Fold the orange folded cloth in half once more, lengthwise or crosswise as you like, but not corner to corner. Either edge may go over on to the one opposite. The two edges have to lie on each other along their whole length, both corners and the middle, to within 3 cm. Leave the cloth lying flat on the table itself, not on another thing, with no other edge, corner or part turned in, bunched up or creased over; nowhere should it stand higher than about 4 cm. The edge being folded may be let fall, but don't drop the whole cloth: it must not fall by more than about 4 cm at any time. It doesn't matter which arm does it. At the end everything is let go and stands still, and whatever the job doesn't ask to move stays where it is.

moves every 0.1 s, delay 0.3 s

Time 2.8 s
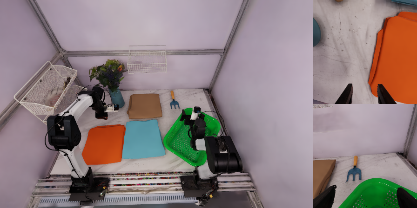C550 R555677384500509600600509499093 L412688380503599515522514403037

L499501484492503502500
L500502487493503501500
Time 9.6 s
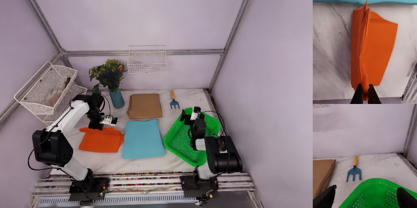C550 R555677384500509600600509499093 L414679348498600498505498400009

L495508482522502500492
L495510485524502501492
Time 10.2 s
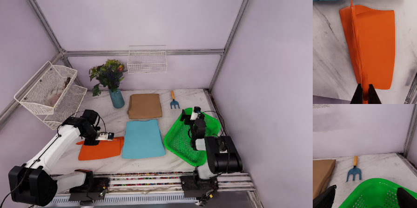C550 R555677384500509600600509499093 L413686331500598518501518402009

L497517486513501501492
L499518489510500501492
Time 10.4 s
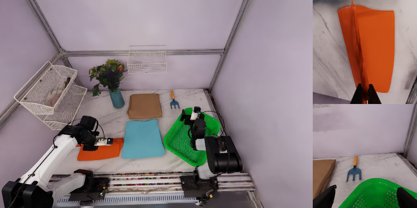C550 R555677384500509600600509499093 L412688327500597525501525403009

L499518490508499500492
L499516494507498500492
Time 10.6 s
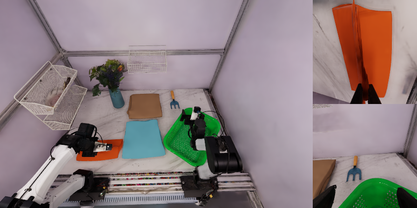C550 R555677384500509600600509499093 L412692323500595530499530405009

L499514498507497499492
L500515499505497499492
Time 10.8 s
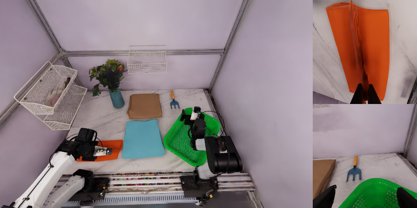C550 R555677384500509600600509499093 L412695319499595532497532405009

L500512501505497499492
L500509504506497499492
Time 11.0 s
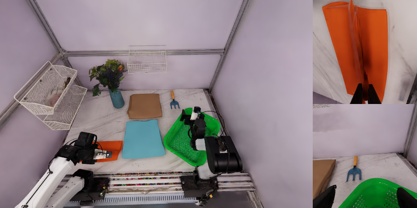C550 R555677384500509600600509499093 L412698317500594534497534406009

L500507507507497499492
L500507508507497499492
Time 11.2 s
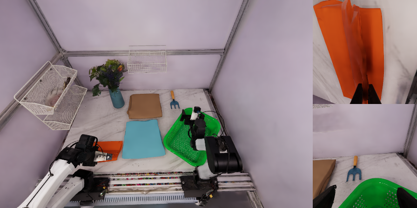C550 R555677384500509600600509499093 L412701315499594533497533406009

L500507509507497499492
L500507510507497499492
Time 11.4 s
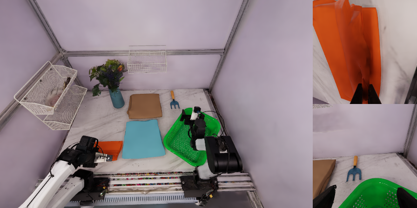C550 R555677384500509600600509499093 L412703314499594533497533406009

L501505511507497499492
L501501511508497499492
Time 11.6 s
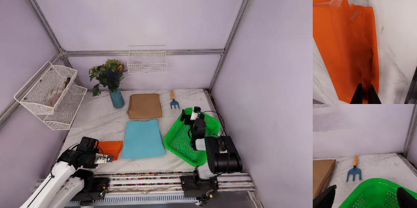C550 R555677384500509600600509499093 L412704314499595533497533406009

L501499512508497499492
L500498512508497499492
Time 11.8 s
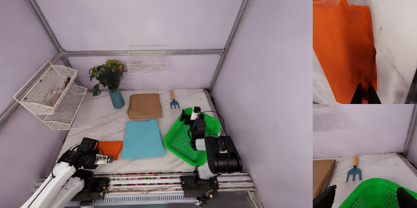C550 R555677384500509600600509499093 L412706313499595532497532405009

L500498512507498499492
L500498511507498499492
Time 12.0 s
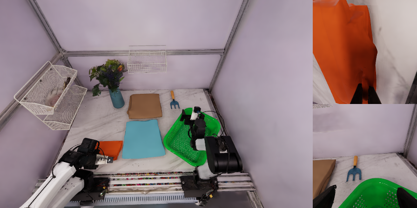C550 R555677384500509600600509499093 L412706313499595532497532405009

L500498511507498499492
L500498510506498499492
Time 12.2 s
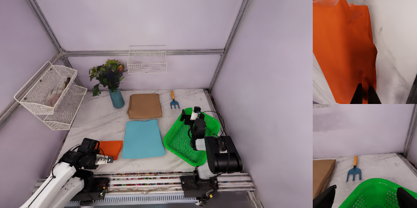C550 R555677384500509600600509499093 L412706313499594533497533406009

L500498507504498499492
L500499504503499499492
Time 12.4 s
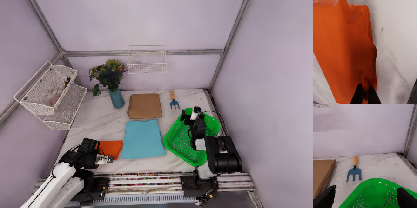C550 R555677384500509600600509499093 L412706314499594534497534406009

L500499502
hold
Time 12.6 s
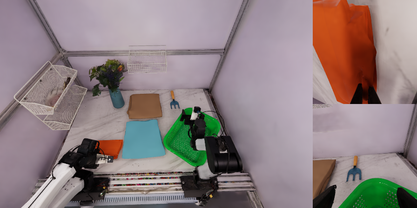C550 R555677384500509600600509499093 L412706315499593537498537407009

hold
hold
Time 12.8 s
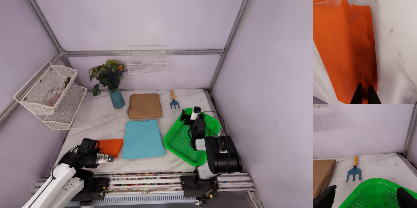C550 R555677384500509600600509499093 L412706316499592539498539408009

hold
L500501499499500500522
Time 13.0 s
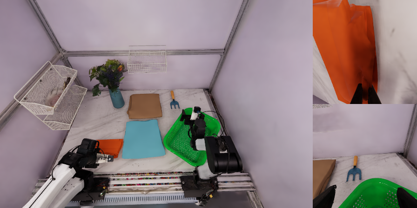C550 R555677384500509600600509499093 L412706316499592539498539408009

L500501499499500500522
L500501498499500500517
L500501498
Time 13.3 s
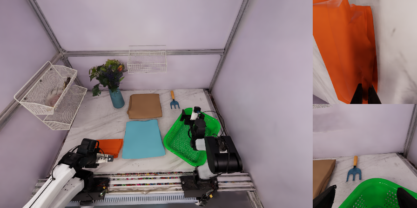C550 R555677384500509600600509499093 L412706316499592540499540408011

L500501498
L500501498
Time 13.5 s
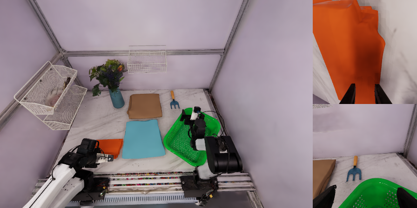C550 R555677384500509600600509499093 L412706317499592540499540408029

L500481498496500500516
L500461498493500500516
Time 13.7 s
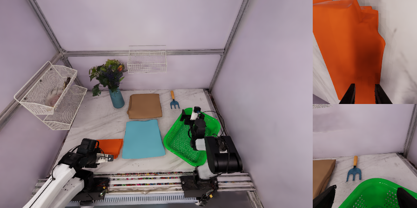C550 R555677384500509600600509499093 L412706317499592540499540408029

L500440507488500499509
L501433513484501499500
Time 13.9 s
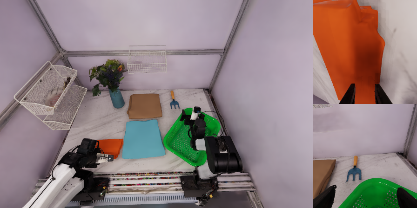C550 R555677384500509600600509499093 L412706316499592539499539408033

L501459505485502499500
L502484494488504499500
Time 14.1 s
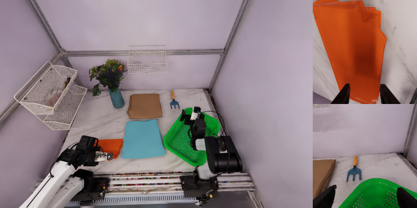C550 R555677384500509600600509499093 L412698318499593537500537407045

L501501483492504499500
L501500485495503499500
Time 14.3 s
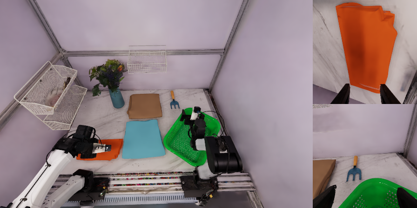C550 R555677384500509600600509499093 L411687323498595532502532405045

L501499491497502499500
L502499493
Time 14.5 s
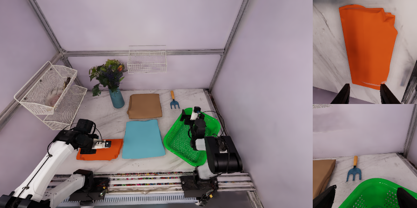C550 R555677384500509600600509499093 L411685324499596526501526404045

L501498496
L501498498
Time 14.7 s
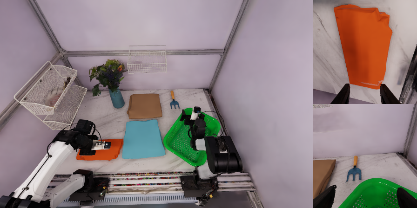C550 R555677384500509600600509499093 L411685322499597524500524403045

L501498500
L500498501
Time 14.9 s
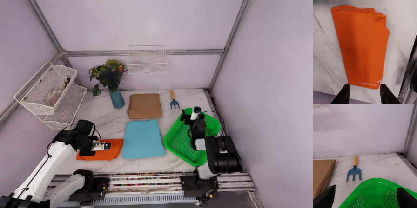C550 R555677384500509600600509499093 L411685321499597523500523403045

L500498502
L500498502
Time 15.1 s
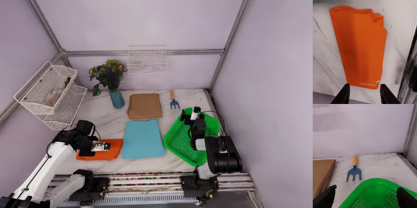C550 R555677384500509600600509499093 L412685320500598522499522402045

L500499502
hold
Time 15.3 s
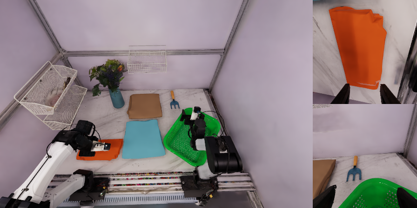C550 R555677384500509600600509499093 L412685320500598522499522402045

hold
hold
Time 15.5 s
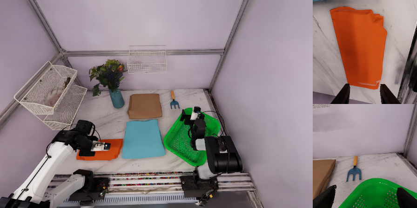C550 R555677384500509600600509499093 L412685320500597522499522403045

hold
hold
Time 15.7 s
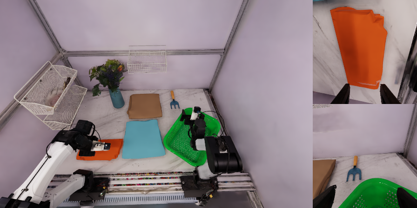C550 R555677384500509600600509499093 L412685321500597523499523403045

hold
hold
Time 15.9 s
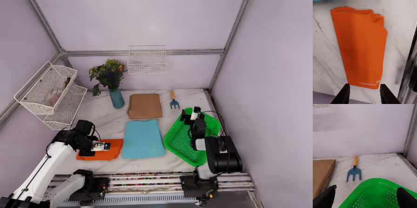C550 R555677384500509600600509499093 L412685321500597523499523403045

hold
hold
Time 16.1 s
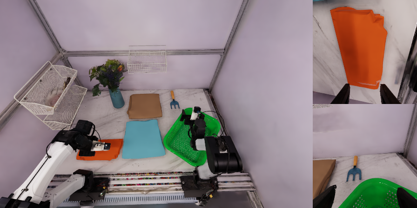C550 R555677384500509600600509499093 L412685321500597523499523403045

hold
hold
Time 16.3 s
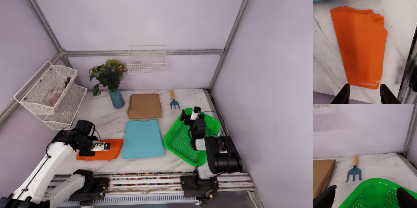C550 R555677384500509600600509499093 L412685321500597523499523403045

hold
hold
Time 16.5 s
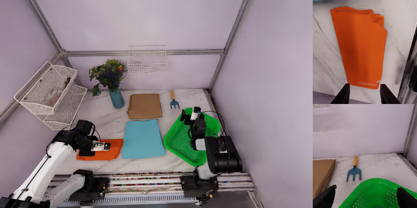C550 R555677384500509600600509499093 L412685321500597523499523403045

done
